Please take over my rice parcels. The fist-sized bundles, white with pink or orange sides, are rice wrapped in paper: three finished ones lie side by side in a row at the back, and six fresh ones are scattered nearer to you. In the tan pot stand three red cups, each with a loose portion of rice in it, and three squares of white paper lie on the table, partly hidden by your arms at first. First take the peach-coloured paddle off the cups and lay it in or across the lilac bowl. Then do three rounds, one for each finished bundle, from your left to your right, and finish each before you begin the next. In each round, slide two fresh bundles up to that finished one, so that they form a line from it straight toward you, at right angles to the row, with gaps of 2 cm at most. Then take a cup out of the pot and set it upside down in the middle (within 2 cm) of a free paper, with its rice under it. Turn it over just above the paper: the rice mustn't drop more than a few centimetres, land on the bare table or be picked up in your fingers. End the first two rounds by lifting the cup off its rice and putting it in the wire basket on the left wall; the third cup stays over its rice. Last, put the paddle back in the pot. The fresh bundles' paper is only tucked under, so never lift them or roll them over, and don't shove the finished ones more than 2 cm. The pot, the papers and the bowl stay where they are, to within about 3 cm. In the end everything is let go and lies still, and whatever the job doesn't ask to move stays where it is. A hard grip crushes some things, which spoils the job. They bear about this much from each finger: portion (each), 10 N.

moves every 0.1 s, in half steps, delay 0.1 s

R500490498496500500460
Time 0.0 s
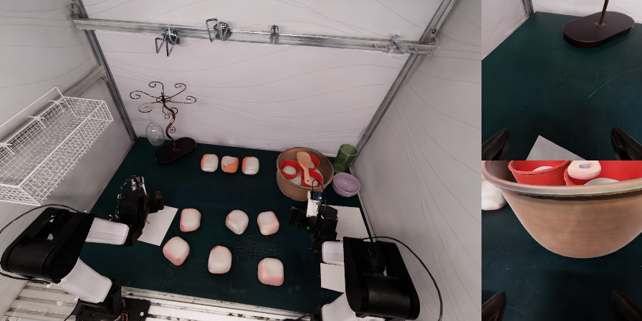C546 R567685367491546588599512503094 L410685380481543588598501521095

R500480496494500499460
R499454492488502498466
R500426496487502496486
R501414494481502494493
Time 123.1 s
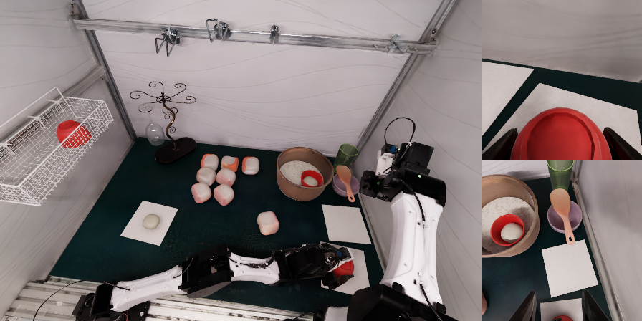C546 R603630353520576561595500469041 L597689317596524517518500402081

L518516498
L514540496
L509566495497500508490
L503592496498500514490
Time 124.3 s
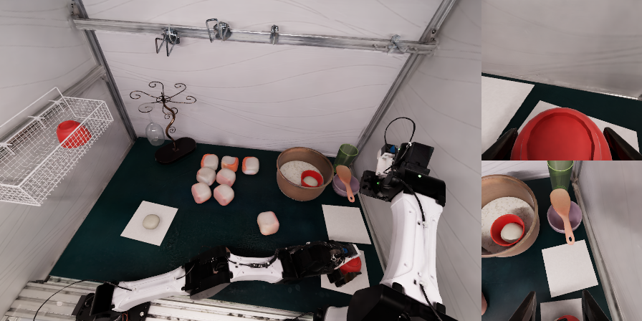C546 R603630353520576561595500469041 L601686317596520518518500402081

L497542494497500508490
L495542495497500508490
L495542495497500508490
L495542495497500508490
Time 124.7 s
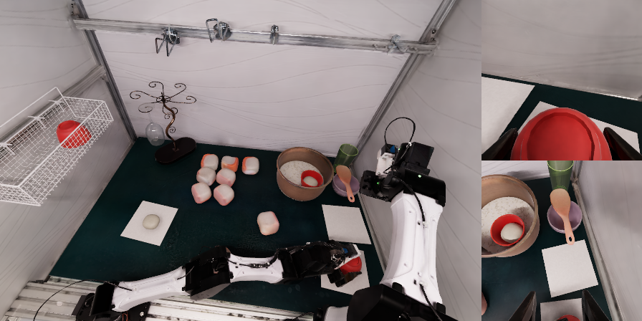C546 R603630353520576561595500469041 L601686317597519518518500402080

L495542495497500508490
L494542497497500508490
L492542497497500508490
L488544501497500510490
L484546504497500510490
L485548506497500510490
L483550506498500514490
L483550506496500517490
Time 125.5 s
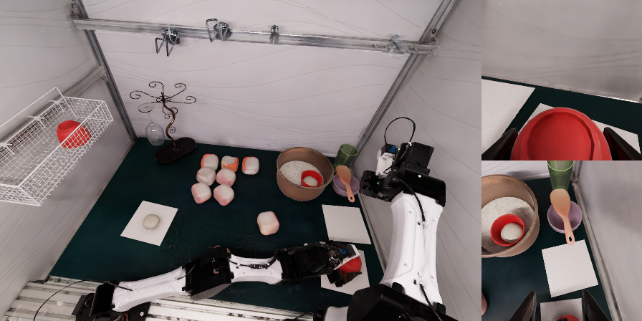C546 R603630353520576561595500469041 L601685317597515518518500402080

L485550506496500519490
L485552506495500521490
L485552506495500521490
L485552506495500521490
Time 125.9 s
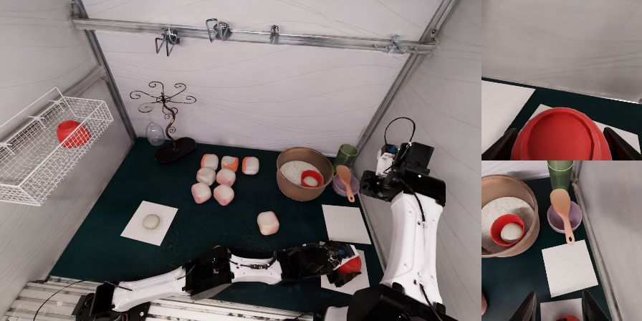C546 R603630353520576561595500469041 L600685317597514518518500402080

L485552506495500521490
L485552506495500521490
L485550506495500521490
L487552506495500521490
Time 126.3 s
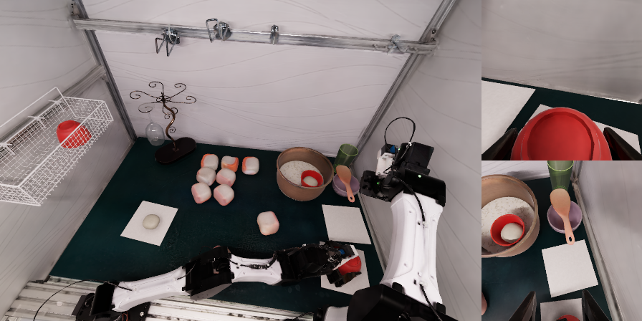C546 R603630353520576561595500469041 L600685317597513518518500402080

L487552506495500523490
L487552506495500523490
L487550506495500523490
L485542506495500523490
L485532506495500523490
L485518506495500523490
L484504504495500525490
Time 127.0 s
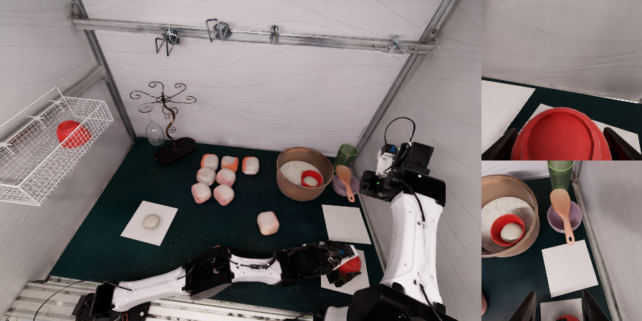C546 R603630353520576561595500469041 L600686318597515518518500402080

L484494504495500523490
L486484504494500519490
L489482505496500515490
L489480505497500510490
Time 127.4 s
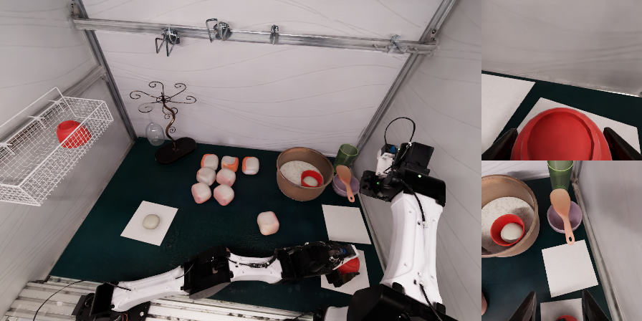C546 R603630353520576561595500469041 L599687317596522518518500402080

L491478505497500508490
L495464505
L499444506
L499438506499500492490
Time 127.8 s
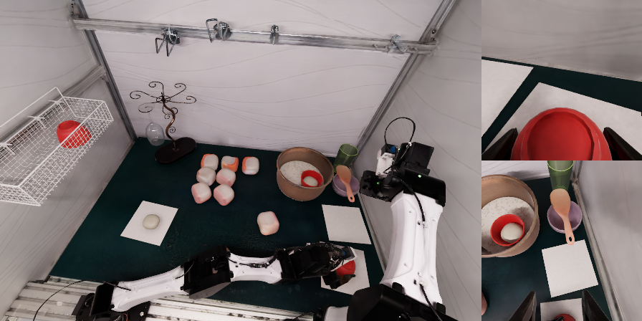C546 R603630353520576561595500469041 L598692317594528518518500402080

L499440506499500492490
L501442506501500492490
L504446503501500490490
L504460503501500492490
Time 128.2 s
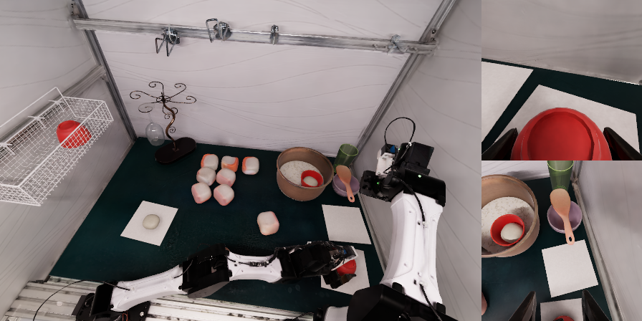C546 R603630353520576561595500469041 L598687317595528517518500402080

L502478504
L502492504
L502496504
L502496504
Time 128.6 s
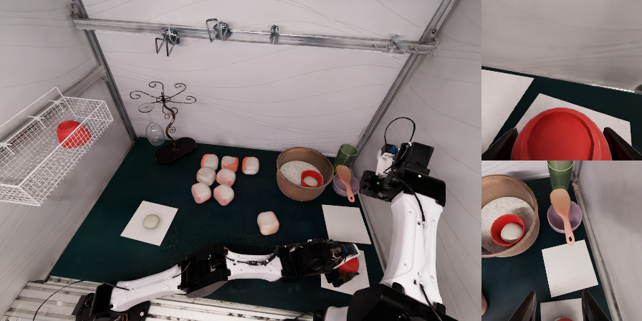C546 R603630353520576561595500469041 L598685317595527517517499402080

L502496504
L502496504
L502496504
hold
L500504502
L498508502
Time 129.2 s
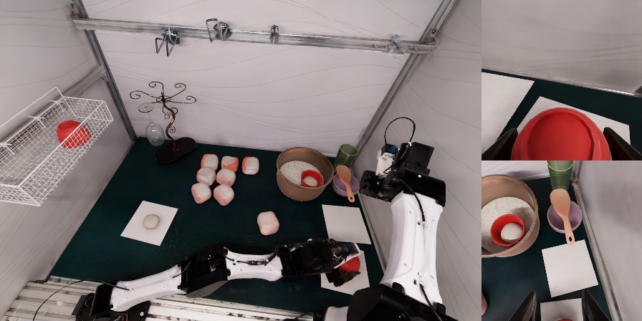C546 R603630353520576561595500469041 L598683317595526517517499402080

L498508502
L498510502
L498512500
L498512500
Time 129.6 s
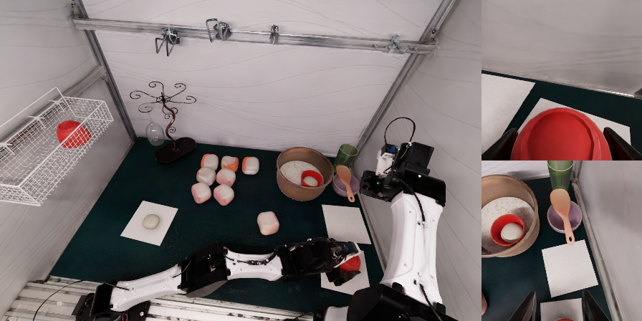C546 R603630353520576561595500469041 L598683317595525517518499402080

L498512498
L498512498
L498512498
L493512505
L487512512
L490518513
L493510511
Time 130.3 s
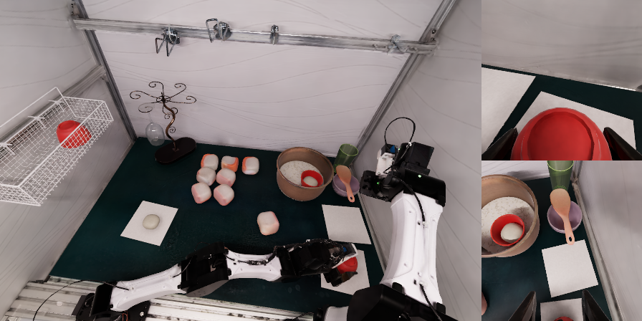C546 R603630353520576561595500469041 L597689318594528517518499402080

L501504506501500494490
L502516500
L501520496
L501536496
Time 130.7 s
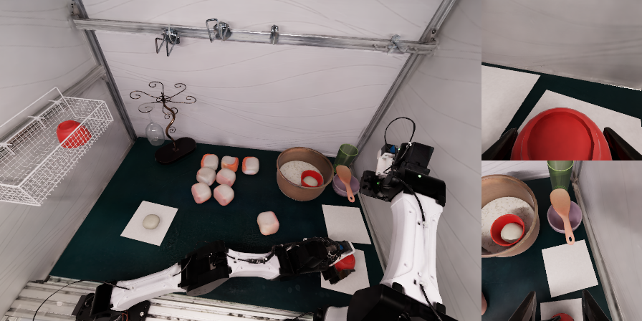C546 R603630353520576561595500469041 L597686320595524518519499402080

L499550494
L499554494
L497554494499502506490
L497550494499502506490
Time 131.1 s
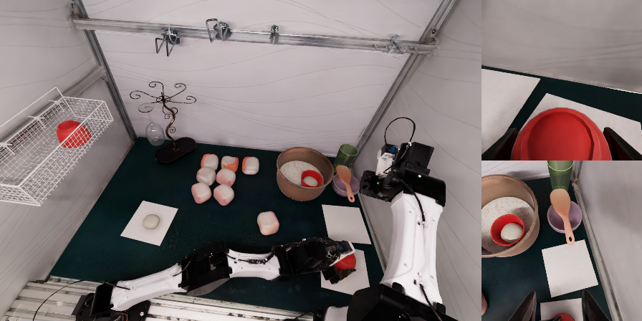C546 R603630353520576561595500469041 L597687320596523518519499402080

L499542494501502506490
L497542494501502506490
L497544494499502506490
L497540494499502506490
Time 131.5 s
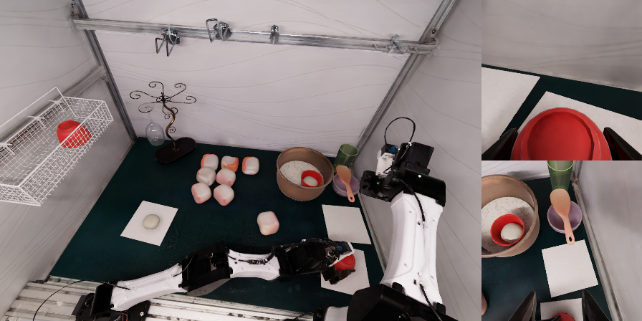C546 R603630353520576561595500469041 L597689320596523518518499402080

L500528496
L501512496
L501504496
L502504498
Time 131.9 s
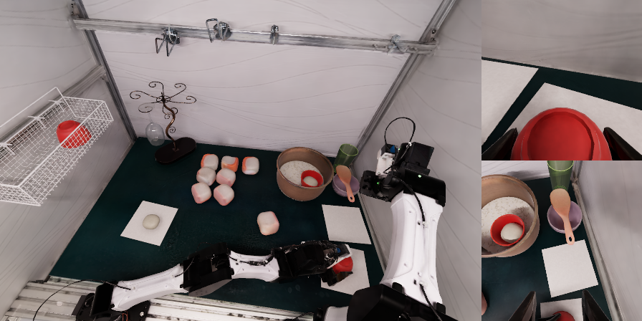C546 R603630353520576561595500469041 L597692319595524517518499402080

L502504498
L504504500
L504504498
L504504498
L502504498
L502504498
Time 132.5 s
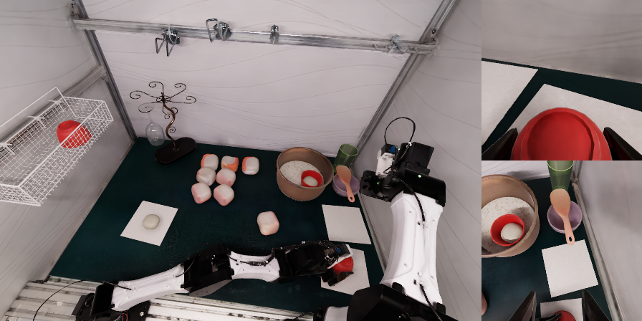C546 R603630353520576561595500469041 L597692319596524517518499402080

L502504498
L504504498
L504504498
L503504496
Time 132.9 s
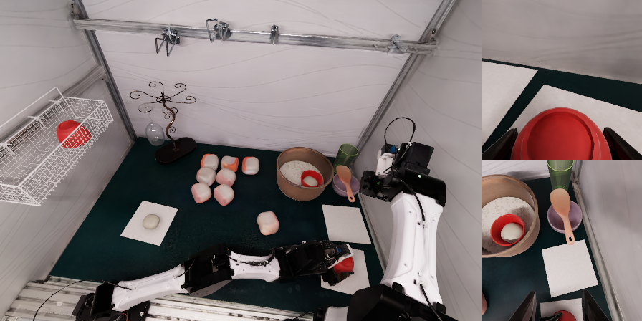C546 R603630353520576561595500469041 L598692320596524517518499402080

L501504496
L503504494
L503504494
L503504494
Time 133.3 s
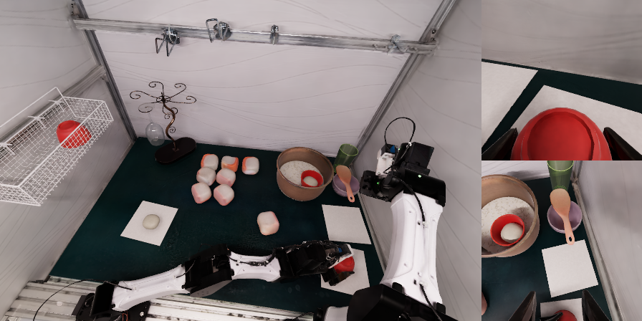C546 R603630353520576561595500469041 L598692320596524517518499402080

L503504492
L503504492
L505504489
L505504489
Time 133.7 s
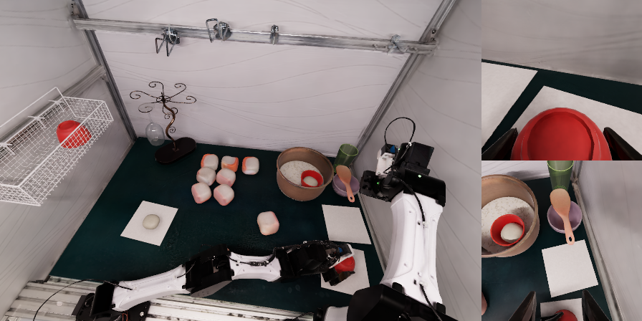C546 R603630353520576561595500469041 L599692320596524517518499402080

L505504489
L503504490
L502504488
L502504488
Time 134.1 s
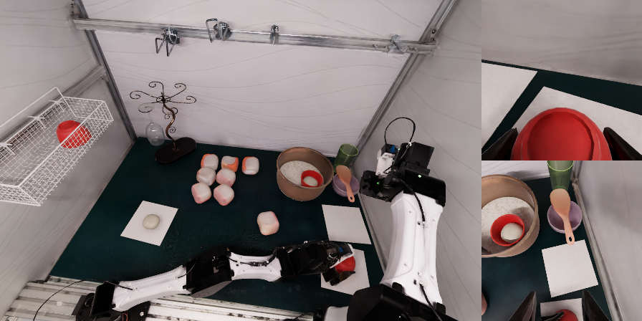C546 R603630353520576561595500469041 L599692320596524517518499402080

L504504487
L504504487
L503504490
L501504490
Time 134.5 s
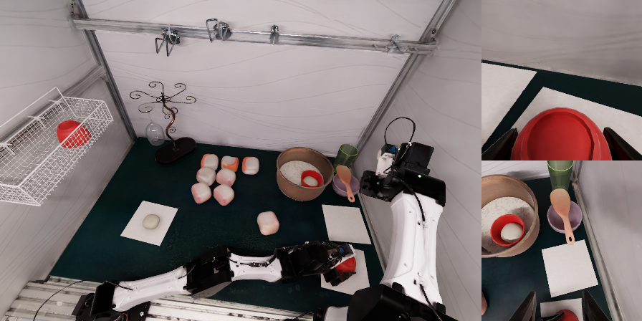C546 R603630353520576561595500469041 L600692319595524518519499402080

L501504490
L501504492
L501504492
L501504492
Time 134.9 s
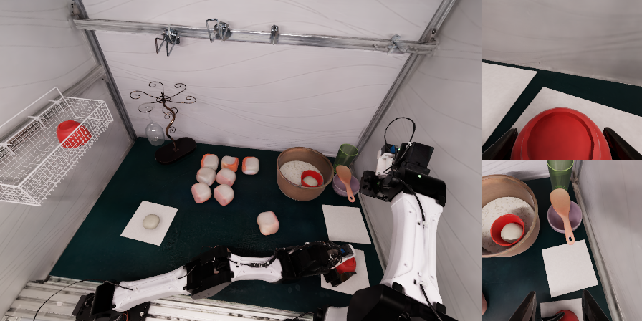C546 R603630353520576561595500469041 L600692319595524519519500402080

L501504492
L501504492
L499504494
L499504494
L499504494
L499504494
L499504494
L500502496
L500504496
L500502496
L500504496
L500504498
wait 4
L498502498
L496504499
L496502499
L496502499
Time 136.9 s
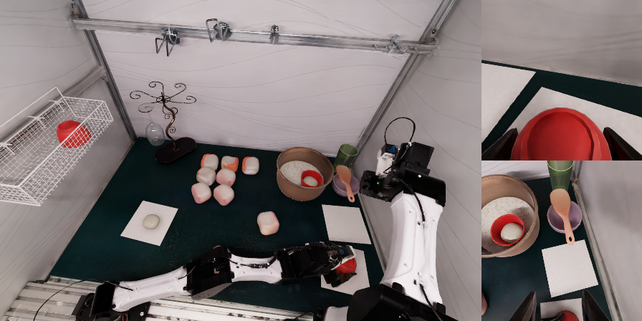C546 R603630353520576561595500469041 L600692319596523518519500402080

L498502498500500504515
L498502498501500506515
L498500500499500506512
L500482514
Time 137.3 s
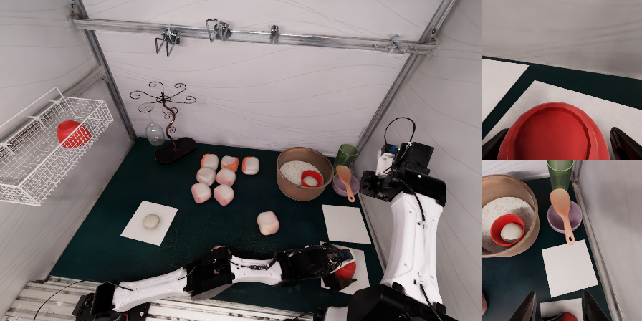C546 R603630353520576561595500469041 L599696316595528515516500401094

L500474520501494494500
L500474520501494494500
L500474520501494494500
L500474518501496494500
L500474518501496494500
L502476514501496496500
L501476510501496496500
L501476510501496494500
L503476508
L503478508
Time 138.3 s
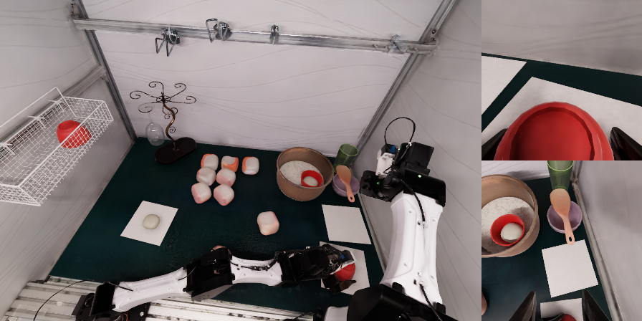C546 R603630353520576561595500469041 L599696316595528516517499401094

L503478508
L503478506
L503480506
L502484502
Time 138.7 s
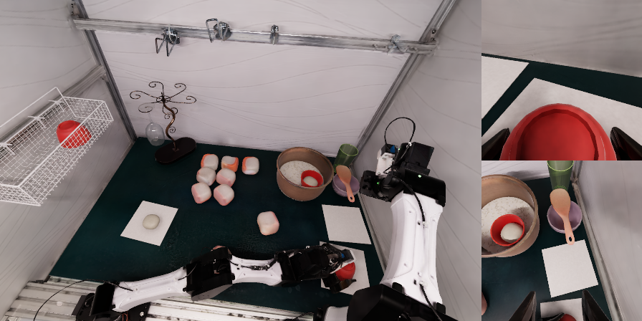C546 R603630353520576561595500469041 L599695317595527517518499402094

L502490500
L502496500
hold
hold
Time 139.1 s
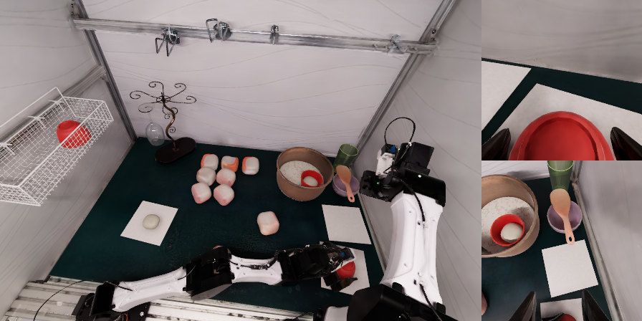C546 R603630353520576561595500469041 L599693317595525517518499402094

hold
L500498498500502504500
L498496496499502508500
L493488495498502516500
L489480493495502525500
L489478493495502525500
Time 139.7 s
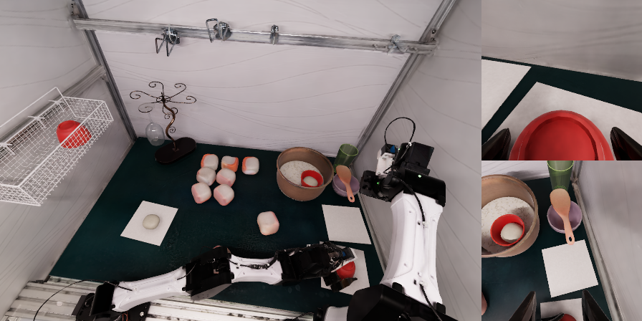C546 R603630353520576561595500469041 L599691317594531517518499402094

L489482493496502521500
L491500493496502517500
L491520493498502516500
L491528493498502514500
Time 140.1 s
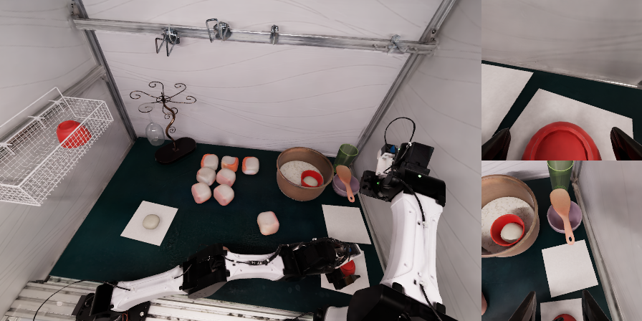C546 R603630353520576561595500469041 L598687317593534517518500402094

L493526493497502510500
L495522495499502508495
L495520495499502508495
L495518495499500508490
